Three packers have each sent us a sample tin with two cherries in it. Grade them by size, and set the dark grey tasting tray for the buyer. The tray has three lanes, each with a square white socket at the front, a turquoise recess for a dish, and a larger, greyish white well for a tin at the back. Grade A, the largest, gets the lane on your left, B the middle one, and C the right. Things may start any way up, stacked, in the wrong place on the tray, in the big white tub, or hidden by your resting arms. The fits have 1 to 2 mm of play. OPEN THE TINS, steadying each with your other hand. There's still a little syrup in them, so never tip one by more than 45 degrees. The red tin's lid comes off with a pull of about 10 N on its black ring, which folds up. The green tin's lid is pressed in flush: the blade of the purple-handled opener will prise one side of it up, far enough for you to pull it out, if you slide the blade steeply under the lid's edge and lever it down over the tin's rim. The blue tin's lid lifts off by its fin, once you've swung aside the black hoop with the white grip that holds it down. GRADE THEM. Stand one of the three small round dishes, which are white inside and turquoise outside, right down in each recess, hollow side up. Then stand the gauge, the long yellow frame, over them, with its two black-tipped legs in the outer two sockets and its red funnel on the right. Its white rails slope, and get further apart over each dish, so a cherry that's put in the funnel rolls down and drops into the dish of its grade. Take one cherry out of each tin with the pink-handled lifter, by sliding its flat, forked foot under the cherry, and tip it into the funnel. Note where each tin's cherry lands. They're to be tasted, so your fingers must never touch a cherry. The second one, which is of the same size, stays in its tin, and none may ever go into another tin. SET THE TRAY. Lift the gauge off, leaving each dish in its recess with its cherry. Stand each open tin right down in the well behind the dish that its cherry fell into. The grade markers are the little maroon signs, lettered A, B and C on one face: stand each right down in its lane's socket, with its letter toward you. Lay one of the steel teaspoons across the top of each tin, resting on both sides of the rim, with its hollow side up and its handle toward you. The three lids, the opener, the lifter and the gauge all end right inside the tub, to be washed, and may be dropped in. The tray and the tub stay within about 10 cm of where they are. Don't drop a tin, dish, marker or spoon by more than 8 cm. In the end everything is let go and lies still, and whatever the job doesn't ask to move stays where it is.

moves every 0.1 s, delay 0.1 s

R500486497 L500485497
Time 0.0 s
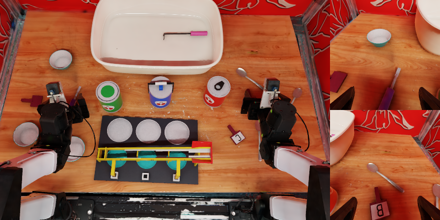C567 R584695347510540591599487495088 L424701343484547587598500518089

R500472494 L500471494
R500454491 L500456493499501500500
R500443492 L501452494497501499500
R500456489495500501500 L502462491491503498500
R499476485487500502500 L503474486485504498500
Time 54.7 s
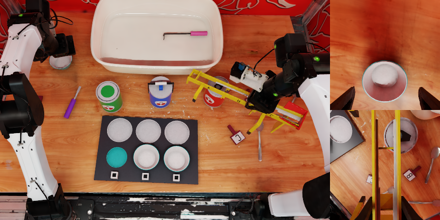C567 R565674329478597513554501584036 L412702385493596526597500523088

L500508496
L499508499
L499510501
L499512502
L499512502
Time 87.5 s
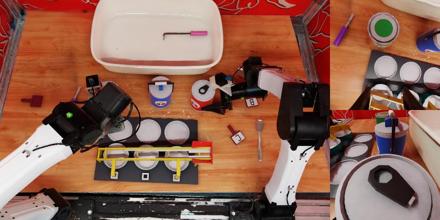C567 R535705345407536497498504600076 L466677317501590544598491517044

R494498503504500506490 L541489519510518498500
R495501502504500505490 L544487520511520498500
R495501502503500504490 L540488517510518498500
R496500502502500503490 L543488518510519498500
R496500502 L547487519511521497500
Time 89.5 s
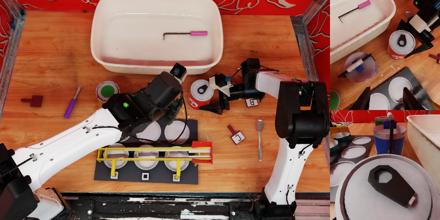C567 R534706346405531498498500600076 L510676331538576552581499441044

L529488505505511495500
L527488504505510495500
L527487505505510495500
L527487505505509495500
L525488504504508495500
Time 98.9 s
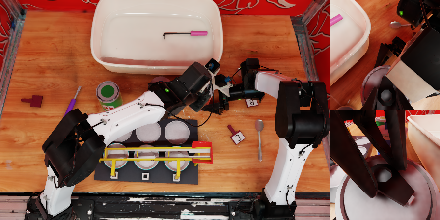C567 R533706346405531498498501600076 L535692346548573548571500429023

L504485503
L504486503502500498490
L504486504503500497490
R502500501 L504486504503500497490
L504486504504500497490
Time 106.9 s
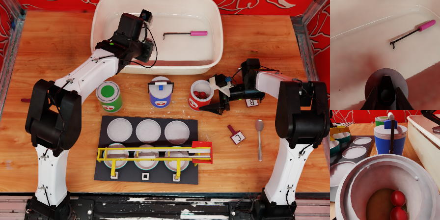C567 R534706346405531498498500600076 L488694391529572563591501458023

L501496500
L501496500
L501496500
L501497500
L501497500
L501497500
L501497500
L501497500501500500530
L501497500501500500530
L500497500501500500525
L499498500
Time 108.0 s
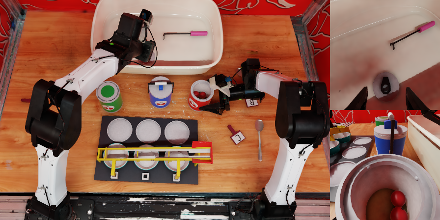C567 R534706346405531498498500600076 L489694391529572563591501458051

L499498499
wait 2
R500493500500501500490 L497494494
R501485499500503500490 L495489490
R511479496501509500490 L494483486
R520473493502515501490 L493480484
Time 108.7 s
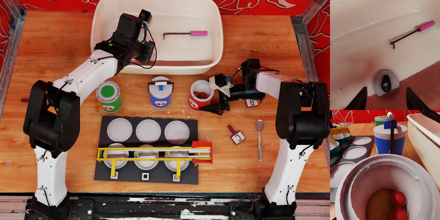C567 R534705344405532498499504600076 L488692390529571564591501458052

R531468501505519503490 L495487487
R540463513509521504490 L496497491
R539463521512518504490 L498506494496501501500
R538467524512516504490 L498510494496500501500
R537469526512515503490 L499509494496501501500
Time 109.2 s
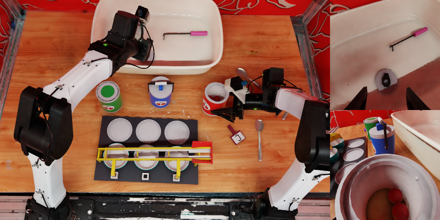C567 R545700340408536516521510597076 L487686388530569566591501458052

R539471527511515503490 L499509495496501501500
R527474520511510503490 L499507496497501501500
R527474525512510503490 L500506497
R528474530512510502490 L500504498
R534474536512512502490 L500504499
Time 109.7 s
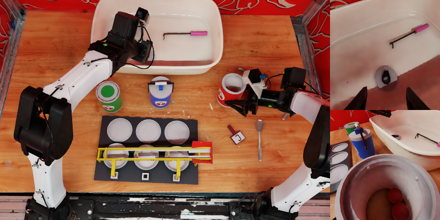C567 R558696347414536535541510591076 L486687386529571564591501458052

R528474531513510501490 L500503499
R529474537514509501490
R529476542514507500490
R532477548514508500490
R527481539514505500490
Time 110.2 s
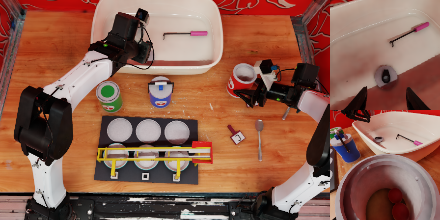C567 R566694355419537546553511584076 L486688386529571564591501458052

R527484538513503500490
R526485541512500500490
R529485547512499500490
R529488546511498500490
R527492543511497500490
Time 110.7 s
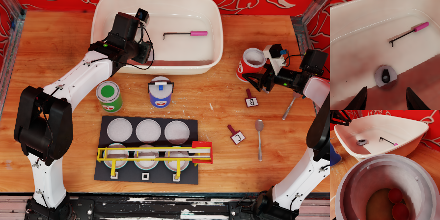C567 R577694371423536553559508580076 L486688386529571564591501458052

R523493538511497500490
R520499535510496501490
R517502532510496501490
R516503530511496501490
R513500524511496501490
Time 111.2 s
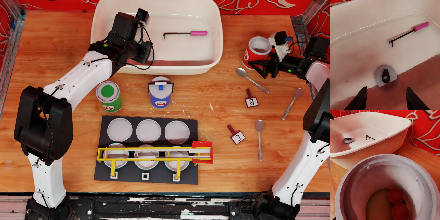C567 R585699385424537553559508580076 L486688386529571564591501458052

R510493516512497501490
R508486511512497501490
R507482508513497501490
R507482508513497501490
R507482508513497501490
R507482508513497501490
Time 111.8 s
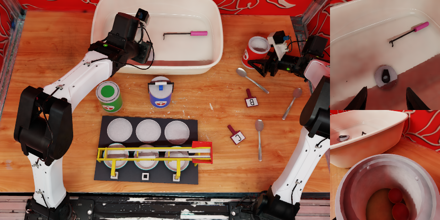C567 R586703389423538552559510580076 L486688386529571564591501458052

R506488507513497501490
R503496506511496501490
R499505503507497501490
R498509502505497501490
R498508501504498500490
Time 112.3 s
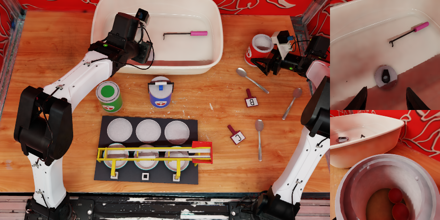C567 R589702390423533554559504581076 L486688386529571564591501458052

R497507501504498500490
R497507500504498500490
R497509500503498500490
R497509499502498501490
R497507498
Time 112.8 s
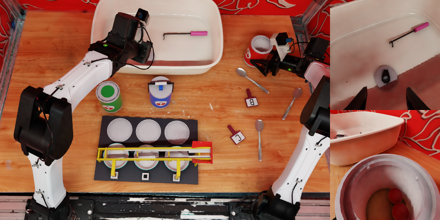C567 R589704391423533555558502581076 L486688386529571564591501458052

R497504498
R497502499
R497502499
R497502499
R497502499
R498502499
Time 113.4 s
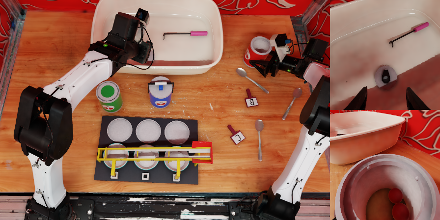C567 R589705391422532554558502582076 L486688386529571564591501458052

R499502498
R499502498
R499502498
hold
hold
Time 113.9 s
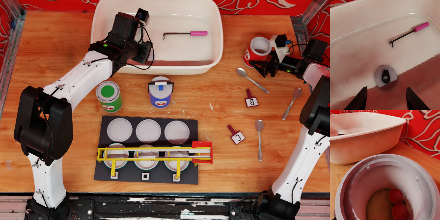C567 R589706391422530554557501582076 L486688386529571564591501458052

hold
hold
hold
hold
hold
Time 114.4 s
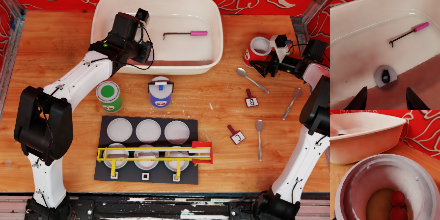C567 R589706391421530554557501582076 L486688386529571564591501458052

hold
hold
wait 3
R500501500499501500514
R500501500499501500513
R501501500499501500511
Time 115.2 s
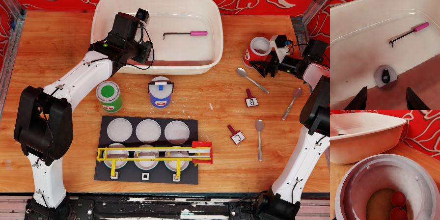C567 R589706390421530554557500582076 L486688386529571564591501458053

R502498502
R502497503
R501497503
R501481502
R501466502
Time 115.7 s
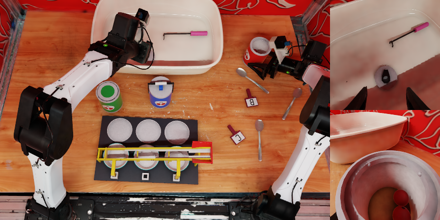C567 R588707390421530554557503582087 L486688386529571564591501458053

R501449502
R502433503503500498500
R501421500504500497500
R499420494503500498500
R490430475501497500500
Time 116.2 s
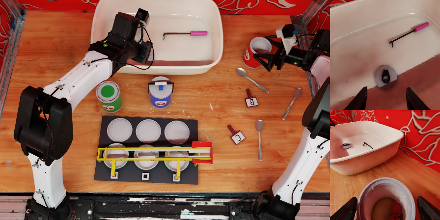C567 R589690390421530554557502582087 L486688386529571564591501458053

R483441460501495501500
R477460453501492502500
R473476451500490504500
R473488454501489505500
R479495465501491504500
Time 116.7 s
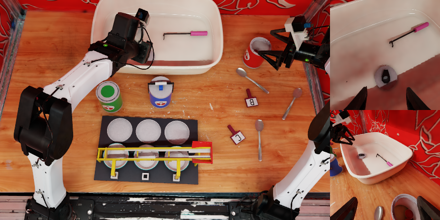C567 R583672378418529550552502585087 L486688386529571564591501458053

R476496466502491504500
R472495466504491504500
R465495461504489504500
R471492470505491503500
R471495473506491503500
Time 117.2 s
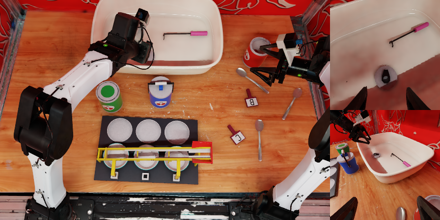C567 R574675365413526541544506590087 L486688386529571564591501458053

R469500472505491504500
R464504469505490505500
R471500478506492504500
R471501482507492503500
R470502484508492504500
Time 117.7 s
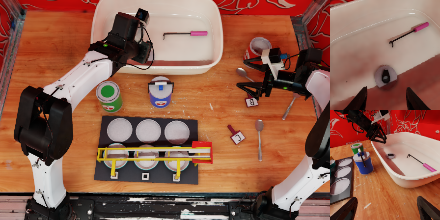C567 R563679355408523533535509593087 L486688386529571564591501458053

R464507481507491504500
R471503486506493504500
R472503490506493504500
R471504492507493504500
R473503493506493504500
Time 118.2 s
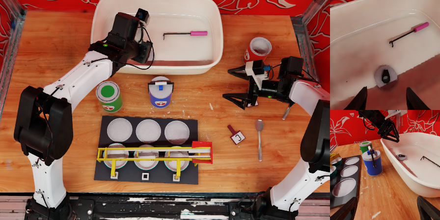C567 R552685349405520525527507596087 L486688386529571564591501458053

R470505493506492504500
R469507496506492505500
R466513496505492505500
R464519498503491506500
R466520502503492505500
